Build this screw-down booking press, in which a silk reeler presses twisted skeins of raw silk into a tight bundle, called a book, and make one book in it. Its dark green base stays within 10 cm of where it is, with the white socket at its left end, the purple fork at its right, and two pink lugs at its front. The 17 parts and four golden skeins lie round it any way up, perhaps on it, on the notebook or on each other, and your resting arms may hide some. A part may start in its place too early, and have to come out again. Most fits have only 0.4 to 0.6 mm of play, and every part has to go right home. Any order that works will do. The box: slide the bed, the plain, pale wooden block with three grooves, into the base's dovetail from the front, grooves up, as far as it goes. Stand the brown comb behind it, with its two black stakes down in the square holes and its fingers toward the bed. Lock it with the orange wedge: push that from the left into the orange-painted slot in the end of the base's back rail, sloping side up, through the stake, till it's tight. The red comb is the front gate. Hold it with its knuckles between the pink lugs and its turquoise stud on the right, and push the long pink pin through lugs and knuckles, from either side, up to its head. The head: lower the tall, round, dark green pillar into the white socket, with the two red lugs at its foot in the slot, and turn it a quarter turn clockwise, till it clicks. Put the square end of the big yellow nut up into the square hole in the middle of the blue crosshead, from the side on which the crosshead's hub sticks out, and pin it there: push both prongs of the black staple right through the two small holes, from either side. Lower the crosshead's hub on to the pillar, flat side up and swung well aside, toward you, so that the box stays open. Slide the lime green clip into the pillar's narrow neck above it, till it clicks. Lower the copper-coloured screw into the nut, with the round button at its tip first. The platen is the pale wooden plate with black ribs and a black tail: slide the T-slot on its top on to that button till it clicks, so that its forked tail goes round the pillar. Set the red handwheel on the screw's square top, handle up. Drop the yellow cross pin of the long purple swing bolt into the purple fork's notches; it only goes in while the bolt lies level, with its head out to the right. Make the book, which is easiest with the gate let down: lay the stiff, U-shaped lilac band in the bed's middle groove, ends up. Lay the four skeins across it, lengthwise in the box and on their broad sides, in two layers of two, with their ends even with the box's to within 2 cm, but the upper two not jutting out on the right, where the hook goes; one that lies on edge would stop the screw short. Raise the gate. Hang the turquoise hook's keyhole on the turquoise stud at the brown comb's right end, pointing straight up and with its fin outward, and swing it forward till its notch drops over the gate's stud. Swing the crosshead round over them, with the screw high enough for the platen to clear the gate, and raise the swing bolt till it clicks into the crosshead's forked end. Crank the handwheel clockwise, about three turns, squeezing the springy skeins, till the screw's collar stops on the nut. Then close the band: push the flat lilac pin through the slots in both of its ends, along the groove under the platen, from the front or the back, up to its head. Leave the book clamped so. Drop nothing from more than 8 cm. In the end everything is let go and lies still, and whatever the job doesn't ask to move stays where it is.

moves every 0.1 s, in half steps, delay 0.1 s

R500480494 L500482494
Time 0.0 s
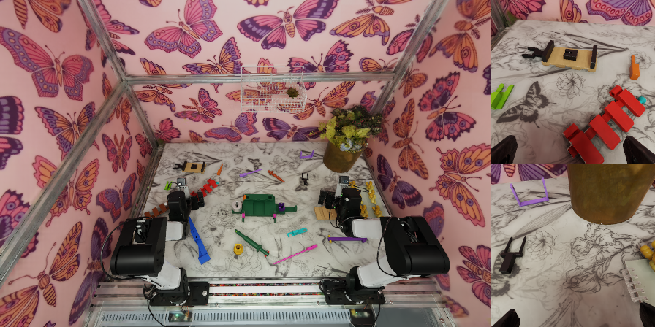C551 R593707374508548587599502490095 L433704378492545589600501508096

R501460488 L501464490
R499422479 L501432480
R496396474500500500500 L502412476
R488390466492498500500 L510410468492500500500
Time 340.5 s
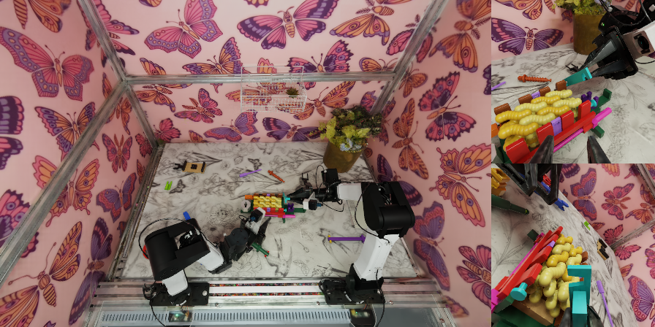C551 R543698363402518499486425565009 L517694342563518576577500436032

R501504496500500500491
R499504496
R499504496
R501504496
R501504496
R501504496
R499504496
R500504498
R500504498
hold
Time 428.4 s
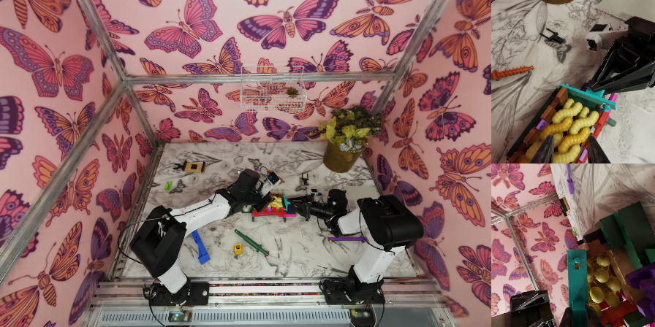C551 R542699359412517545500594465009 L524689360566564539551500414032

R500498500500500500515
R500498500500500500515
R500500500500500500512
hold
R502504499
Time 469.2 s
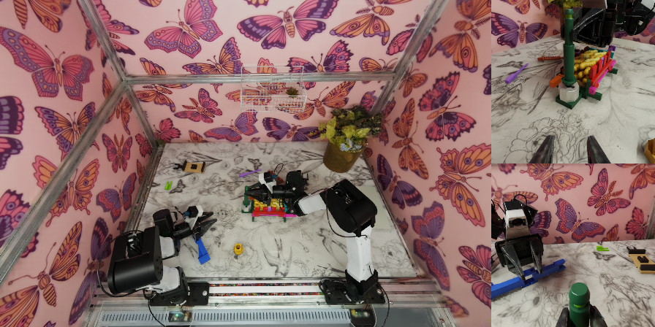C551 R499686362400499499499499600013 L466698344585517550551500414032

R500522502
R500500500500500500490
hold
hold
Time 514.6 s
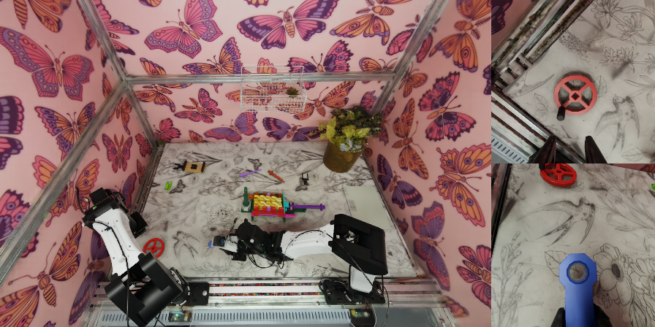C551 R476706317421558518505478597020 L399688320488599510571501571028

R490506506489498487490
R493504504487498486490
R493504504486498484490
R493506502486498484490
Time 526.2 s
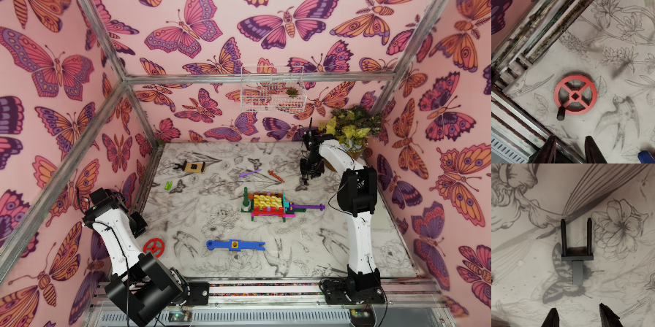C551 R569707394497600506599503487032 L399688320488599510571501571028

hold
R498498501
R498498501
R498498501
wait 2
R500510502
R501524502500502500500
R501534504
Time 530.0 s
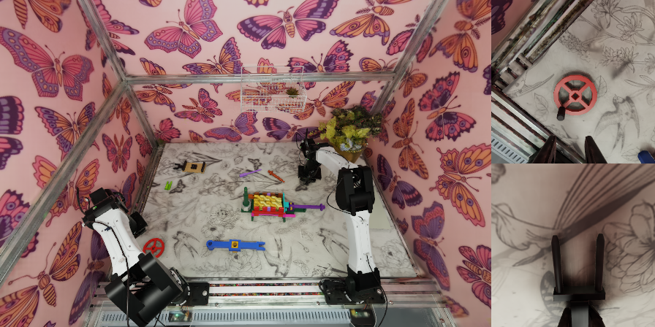C551 R569719395498600505599503486011 L399688320488599510571501571028

R500498500500500500490
R500478500
R500456500
R497424495
R491396494
R476398471
R464404447504498501490
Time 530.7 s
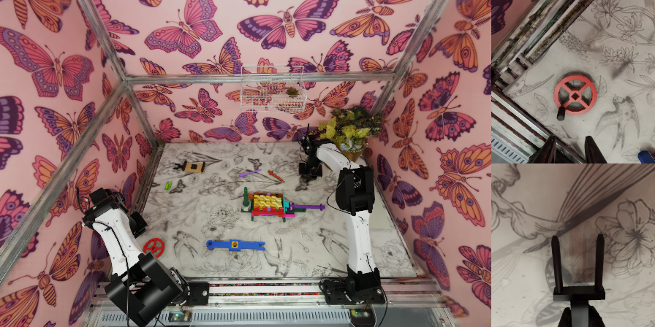C551 R569713394498600504599503485011 L399688320488599510571501571028

R451408432506498501490
R456428445506498501490
R455434451508498502490
R458444448508500502490
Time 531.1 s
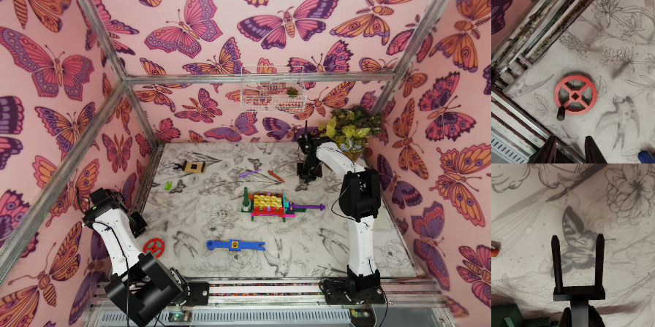C551 R564703386498600503599502487011 L399688320488599510571501571028

R453442434506500501490
R459442452510498502490
R456438456512498503490
R458440448510500502490
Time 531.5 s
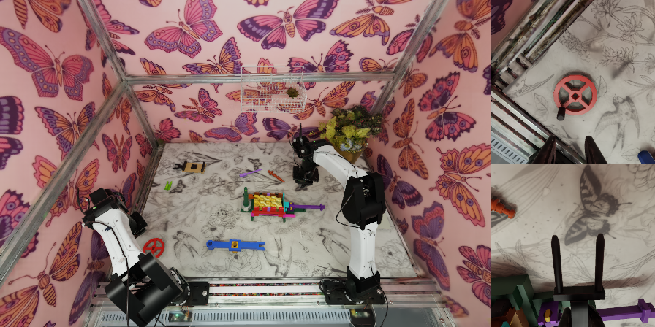C551 R557699377498600503599502488011 L399688320488599510571501571028

R453440434508500502490
R460446448507500504490
R460444446507500504490
R463446443506502501490
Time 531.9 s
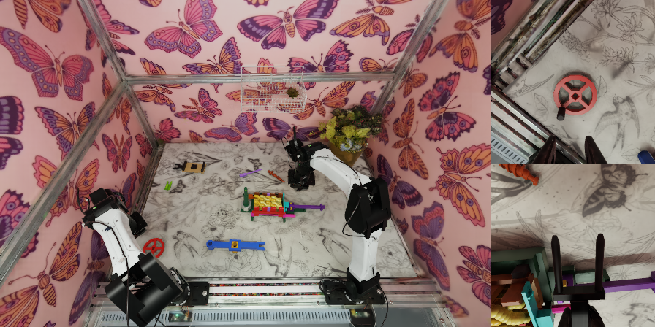C551 R550694369498600506599503490011 L399688320488599510571501571028

R456444431
R464448441
R462450439505500503490
R467452436
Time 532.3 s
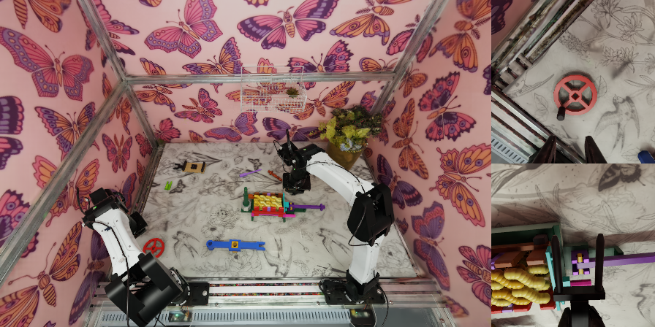C551 R543689361497600506599503490011 L399688320488599510571501571028

R459452426
R465456442
R464464439506500501490
R465474435
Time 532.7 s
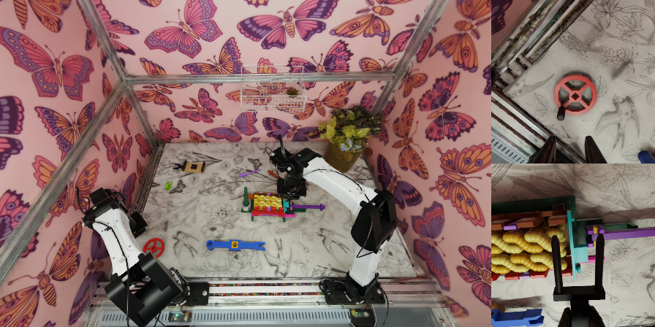C551 R537685352497600507600504491011 L399688320488599510571501571028

R457478425
R464476439
R465486444505502503490
R465496444505504503490
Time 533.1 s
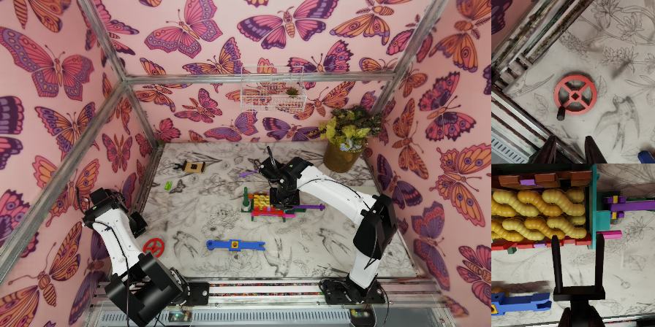C551 R530685342498600507600503493011 L399688320488599510571501571028

R457504435508502502490
R459496450509502504490
R456498454509502506490
R456500456508504508490
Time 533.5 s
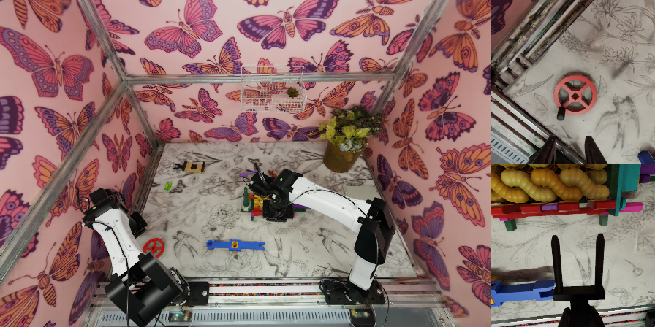C551 R524688332500600506600500494011 L399688320488599510571501571028

R452508446509504506490
R458504454509502506490
R456506454507502506490
R456512456507504506490
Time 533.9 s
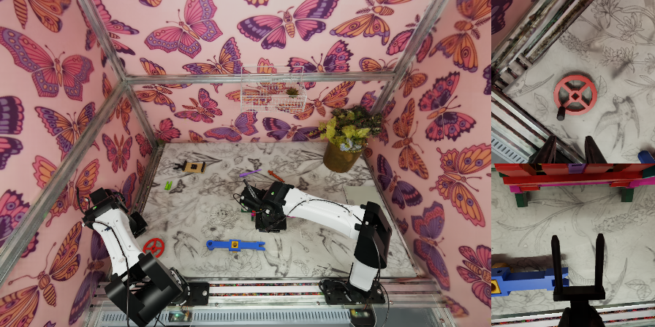C551 R517691324499600507600501495011 L399688320488599510571501571028

R448520445507504504490
R458520454
R458526454
R456526454
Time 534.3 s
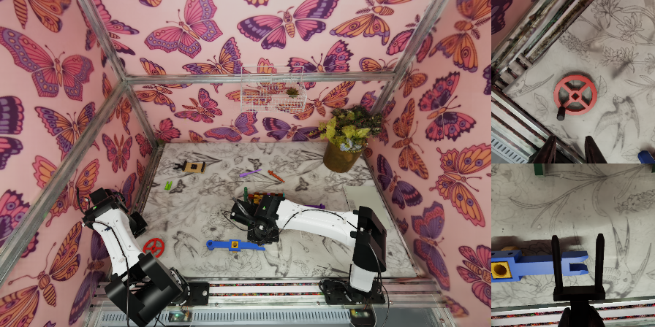C551 R510694316497600509600503495011 L399688320488599510571501571028

R450530446504502501490
R458522454
R454520455
R450516454505502503490
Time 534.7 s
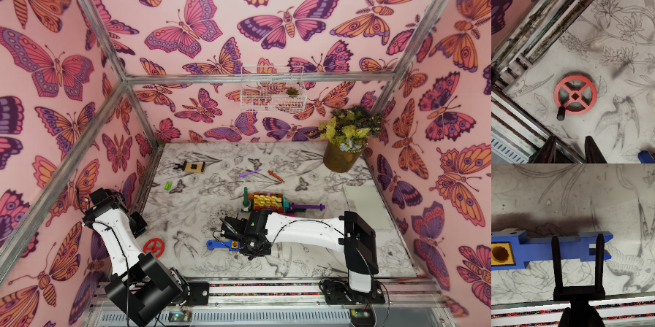C551 R504699308499600509600502495011 L399688320488599510571501571028

R440520445505502505490
R446512453505500505490
R447510456504502507490
R444510455504504507490
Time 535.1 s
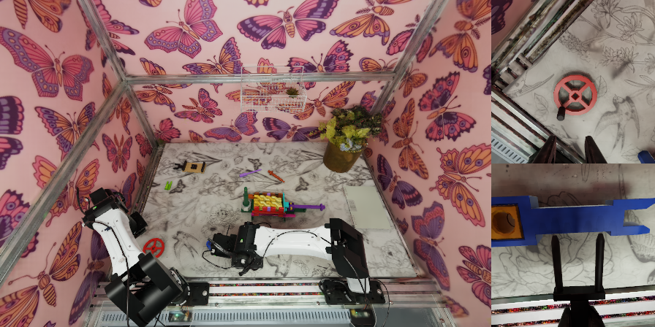C551 R497704300499600510600501496011 L399688320488599510571501571028

R435516446505502505490
R448512454505500505490
R452516455505500505490
R456516462505502505490
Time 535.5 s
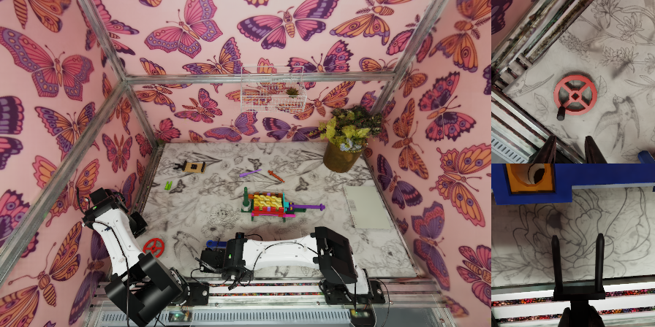C551 R490709292499599510600502497011 L399688320488599510571501571028

R451516465505502505490
R464518487505500503490
R479516509
R487510526
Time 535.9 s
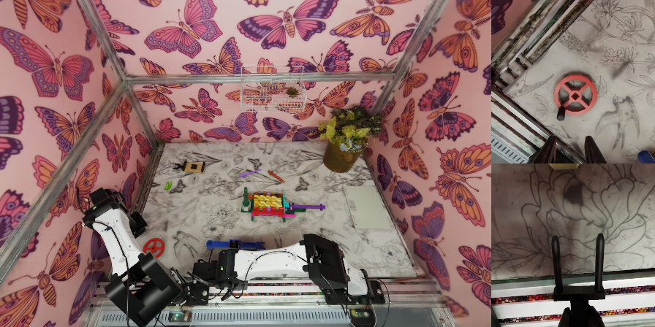C551 R485713287498599511600502496011 L399688320488599510571501571028

R488504522
R494502523
R496500522
R498500522
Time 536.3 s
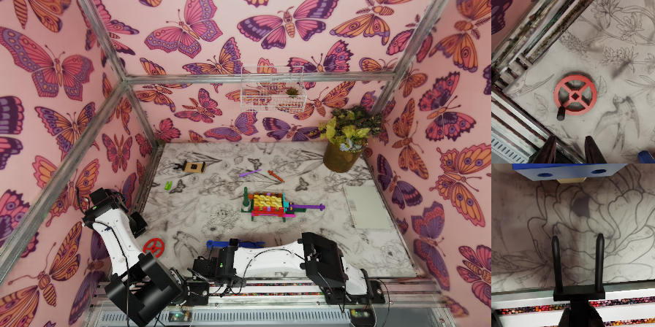C551 R484714290497599511600504494011 L399688320488599510571501571028

R500500525
R500500523
R500500523
R500500516
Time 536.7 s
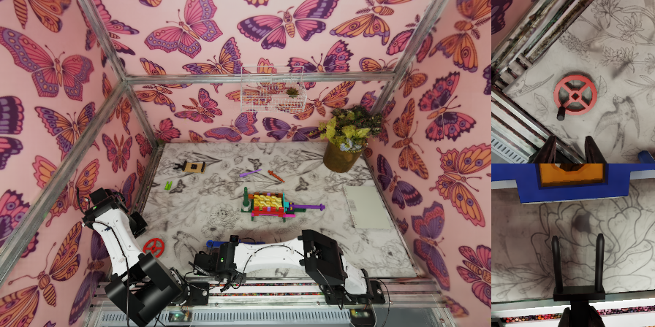C551 R484714293497599511600504494011 L399688320488599510571501571028

R499500510
R499500506
R499500504
hold
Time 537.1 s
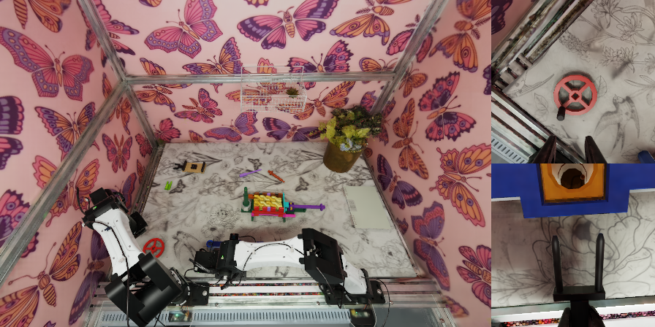C551 R484714294497599512600504495011 L399688320488599510571501571028

R498498501
R498496501
hold
R498496501
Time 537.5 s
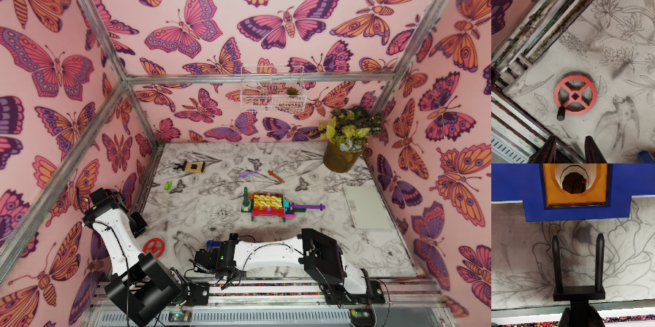C551 R484715295497599513600503496011 L399688320488599510571501571028

R498496500
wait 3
R501498504498500501490
R503500511496500501490
R502500509
